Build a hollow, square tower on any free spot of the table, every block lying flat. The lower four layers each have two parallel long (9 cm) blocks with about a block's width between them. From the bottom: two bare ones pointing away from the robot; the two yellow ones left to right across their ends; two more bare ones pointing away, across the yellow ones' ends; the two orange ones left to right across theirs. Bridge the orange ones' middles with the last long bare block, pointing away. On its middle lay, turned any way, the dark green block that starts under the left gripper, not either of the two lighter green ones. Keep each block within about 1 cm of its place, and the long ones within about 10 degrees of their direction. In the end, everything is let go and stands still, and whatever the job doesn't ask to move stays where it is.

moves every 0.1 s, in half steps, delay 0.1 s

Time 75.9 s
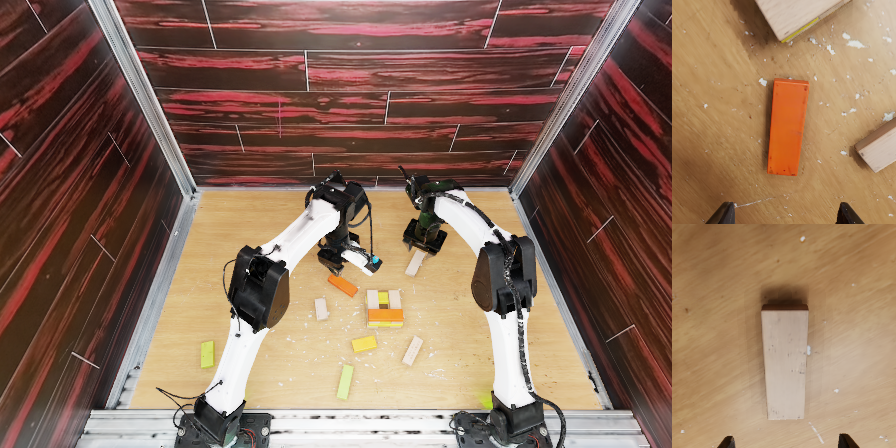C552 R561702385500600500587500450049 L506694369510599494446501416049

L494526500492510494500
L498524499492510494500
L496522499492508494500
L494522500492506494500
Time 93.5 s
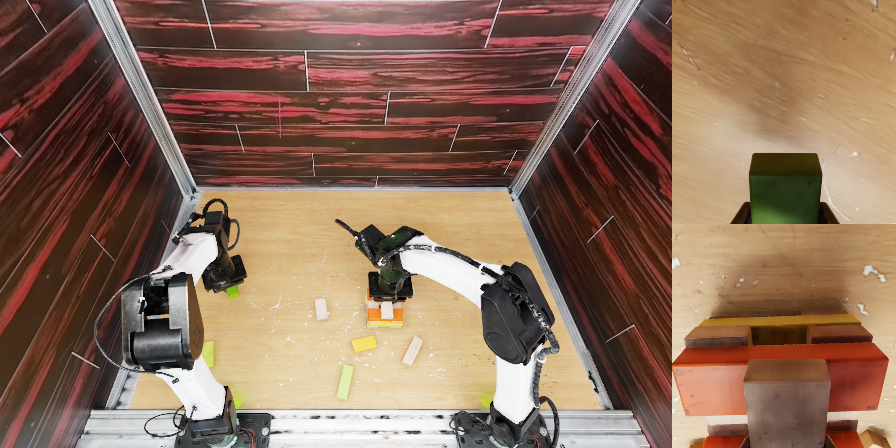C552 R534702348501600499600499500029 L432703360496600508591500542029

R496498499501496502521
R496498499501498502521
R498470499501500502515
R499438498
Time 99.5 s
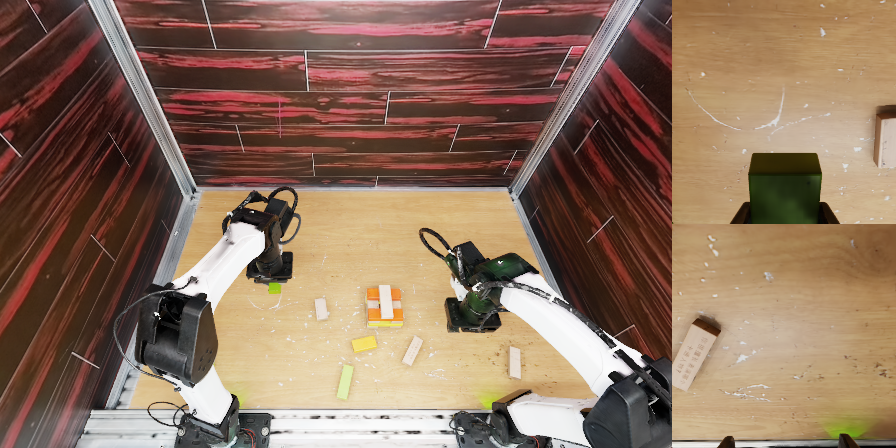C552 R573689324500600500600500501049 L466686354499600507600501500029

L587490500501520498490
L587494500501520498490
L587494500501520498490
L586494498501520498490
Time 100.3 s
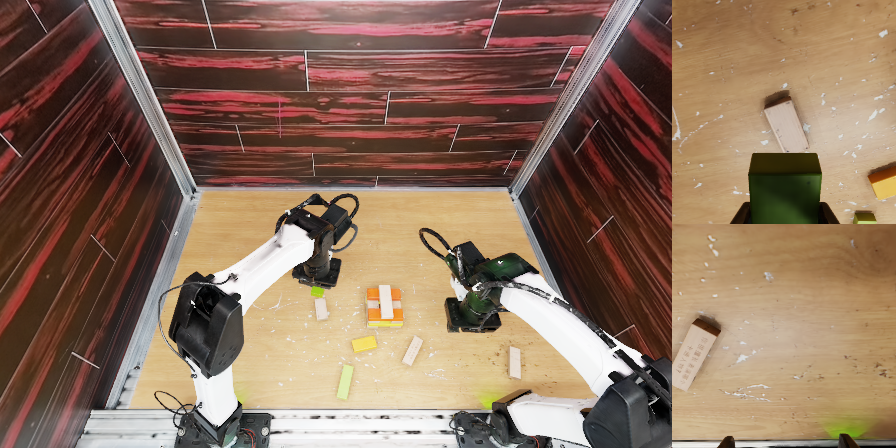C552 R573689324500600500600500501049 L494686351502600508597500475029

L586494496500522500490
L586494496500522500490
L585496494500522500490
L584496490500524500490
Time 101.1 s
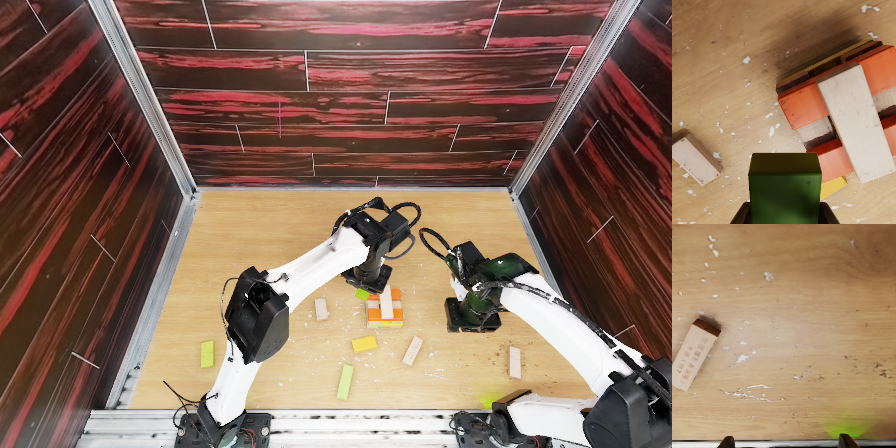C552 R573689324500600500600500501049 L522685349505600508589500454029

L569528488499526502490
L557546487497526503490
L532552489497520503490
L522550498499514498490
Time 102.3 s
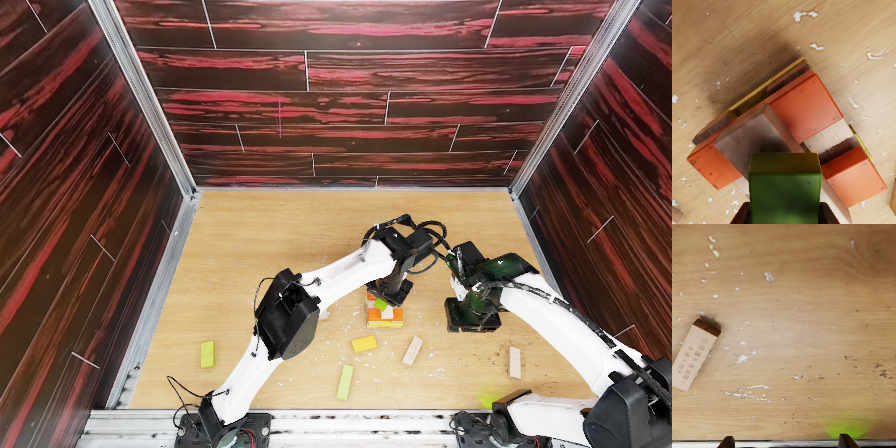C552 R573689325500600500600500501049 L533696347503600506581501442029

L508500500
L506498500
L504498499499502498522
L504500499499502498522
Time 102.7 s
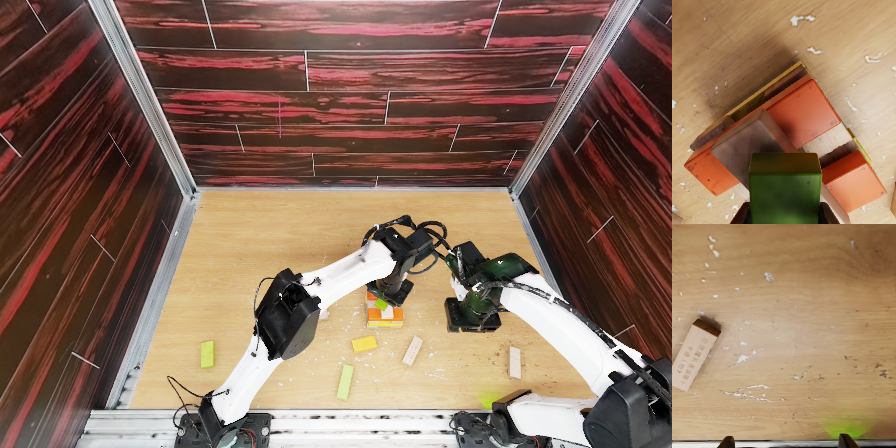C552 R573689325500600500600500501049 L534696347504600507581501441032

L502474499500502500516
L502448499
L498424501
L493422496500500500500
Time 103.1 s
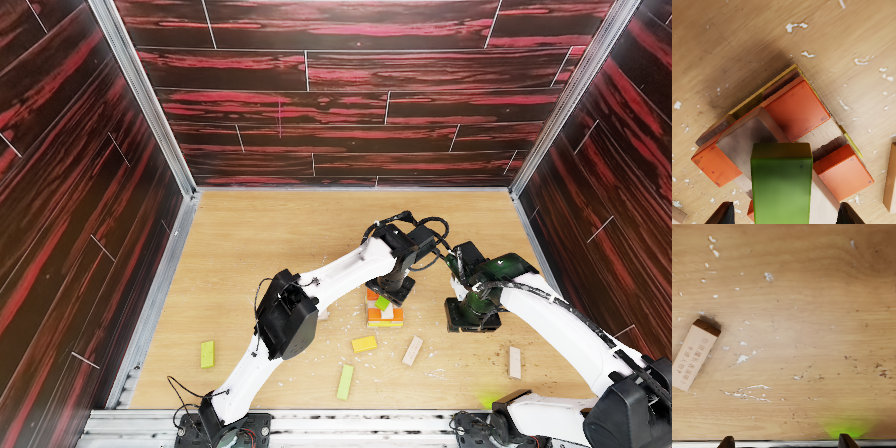C552 R573689325500600500600500501049 L535691348507599508580500440049

L460446490496498507500
L435466488491498513500
L415478489490498511500
L405470494495498505500
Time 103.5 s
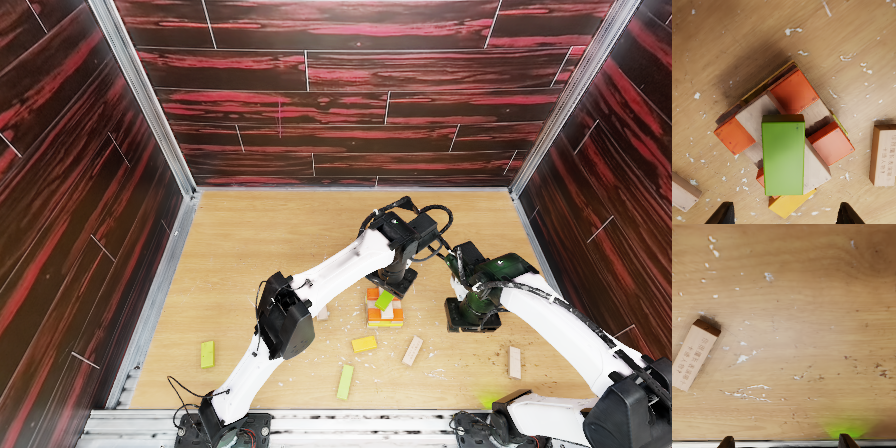C552 R573689325500600500600500501049 L533684347506600507579500439049

L402464499
L415462506505498495500
L423472506507500494500
L430484508507500494500
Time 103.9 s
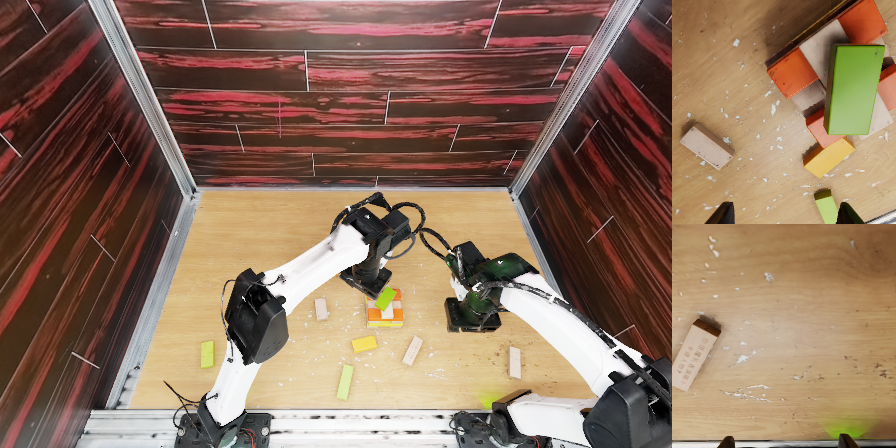C552 R573689325500600500600500501049 L517681345502600504580500441049

L451488509505500497500
L459488509505500497500
L463488510505502495500
L458492505
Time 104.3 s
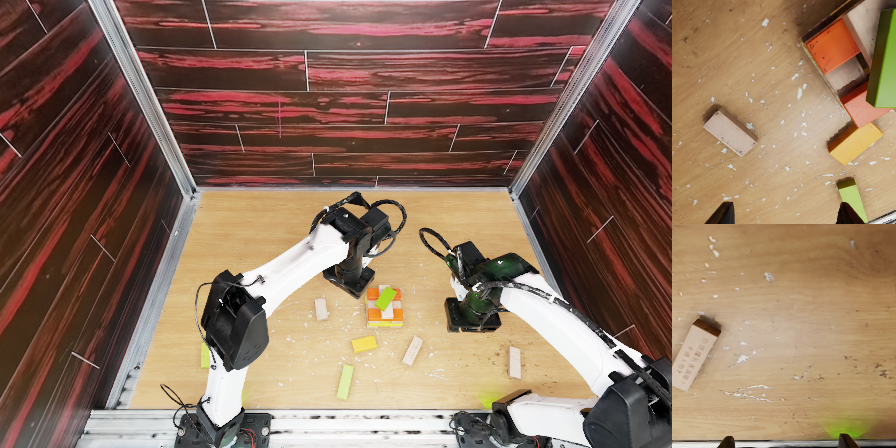C552 R573689325500600500600500501049 L509681346503600504580500440049

L460488506505500497500
L474484505505498497500
L480488503505500497500
L481492505
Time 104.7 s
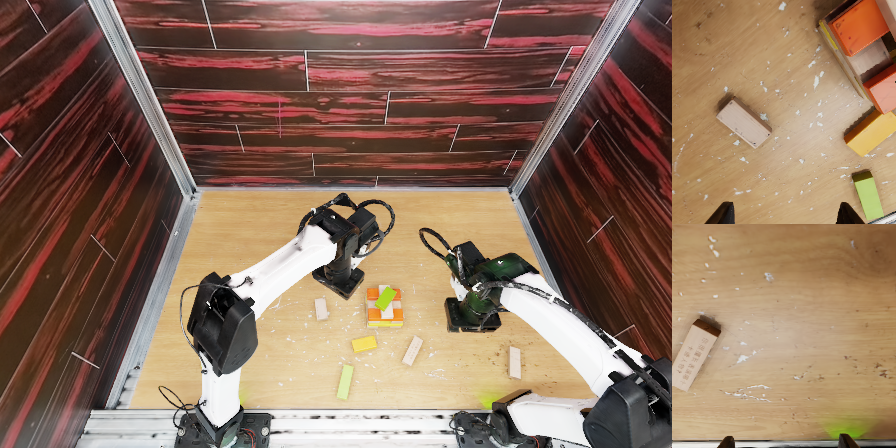C552 R573689325500600500600500501049 L504681346503600505580500440049

L476496504
L475494507
L477492506503496497500
L481490505503498497500
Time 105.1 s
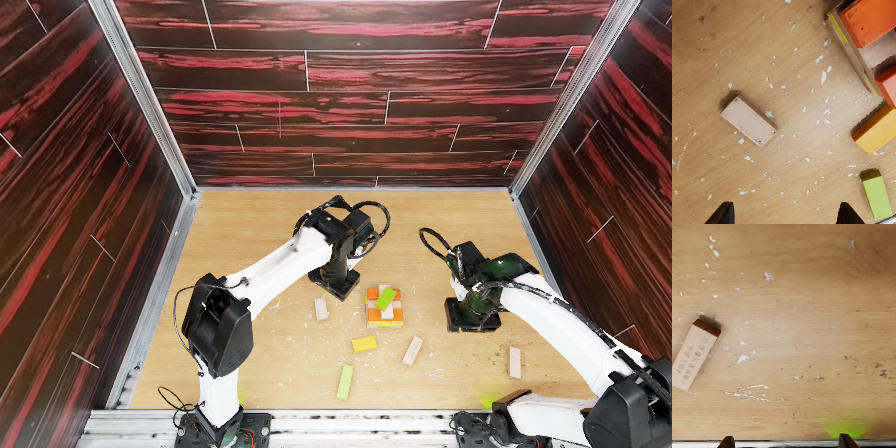C552 R573689325500600500600500501049 L502683346503600504579500439049

L486490504
L490488503
L492488502
L492486502503496497500
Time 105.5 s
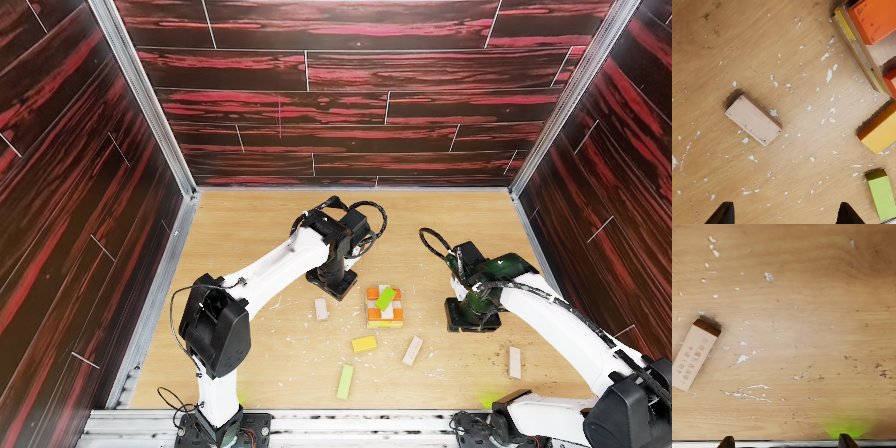C552 R573689325500600500600500501049 L501683346503600505579500439049

L492486502503496497500
L492488502
L494494502
hold
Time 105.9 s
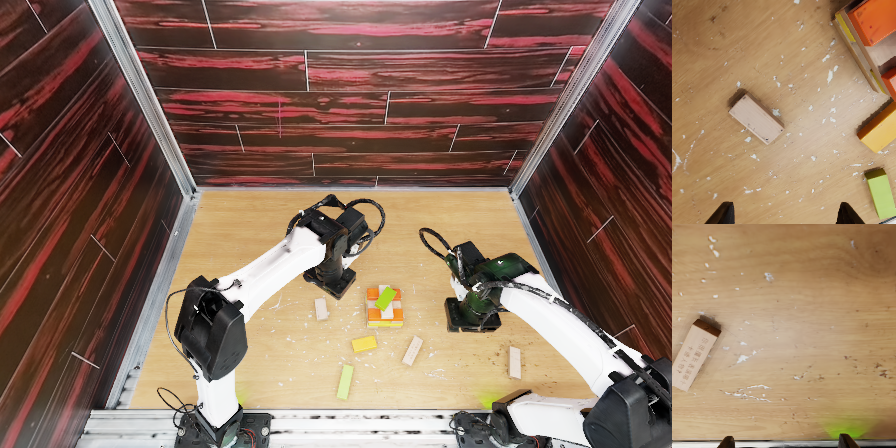C552 R573689325500600500600500501049 L500681346504600506580500440049

hold
hold
hold
hold
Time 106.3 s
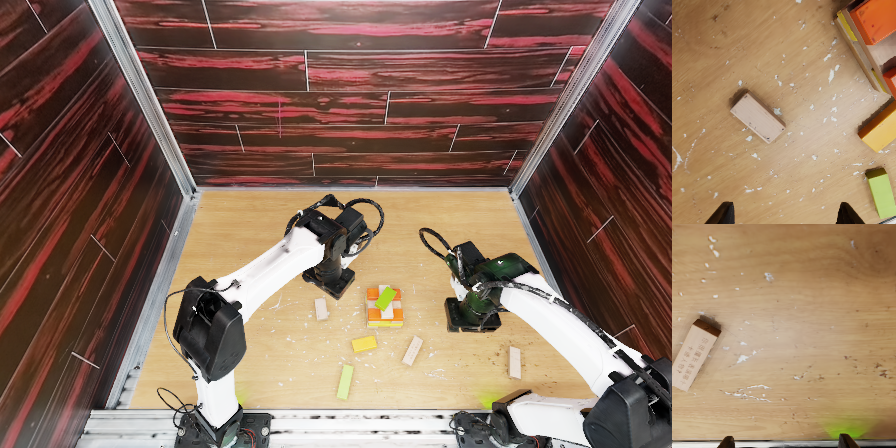C552 R573689325500600500600500501049 L499681346504600506580500440049

hold
hold
hold
hold
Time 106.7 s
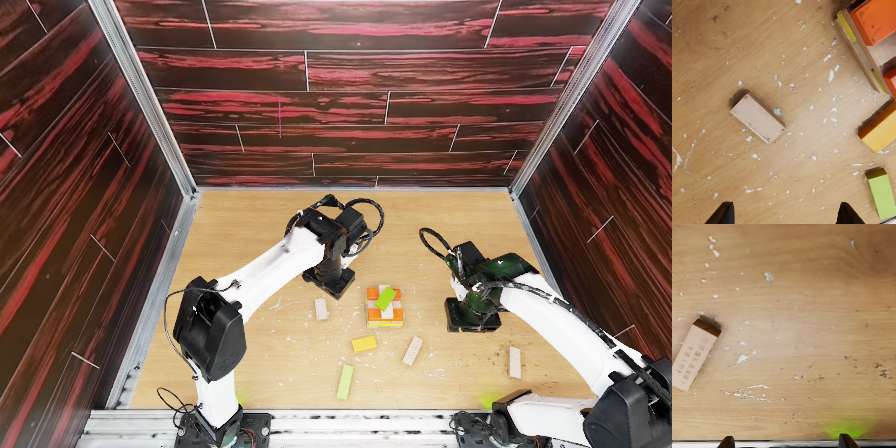C552 R573689325500600500600500501049 L500681346504600506580500440049

hold
hold
hold
hold
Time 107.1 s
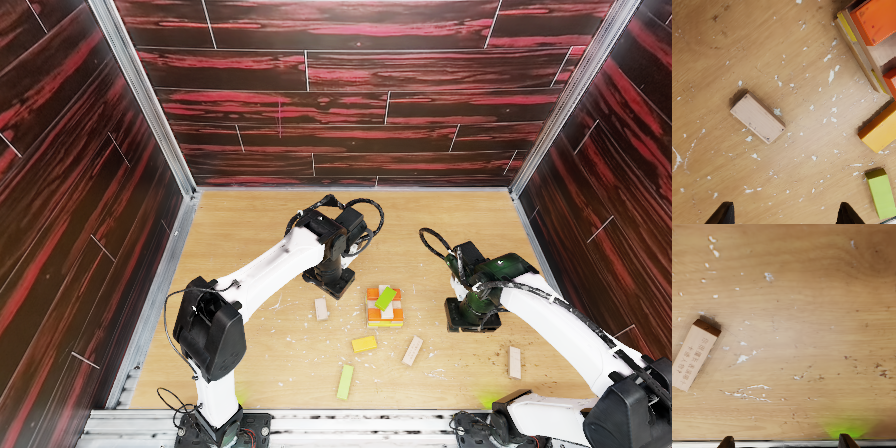C552 R573689325500600500600500501049 L500681346504600506580500440049

hold
hold
hold
hold
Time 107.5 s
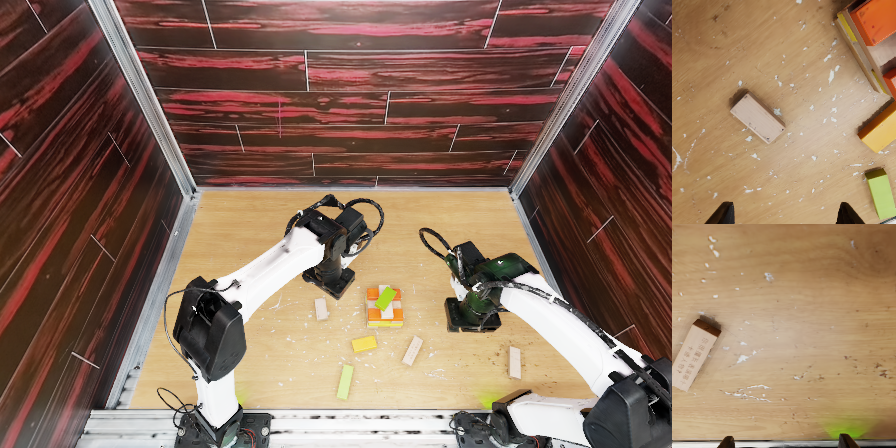C552 R573689325500600500600500501049 L500681346504600506580500440049

done
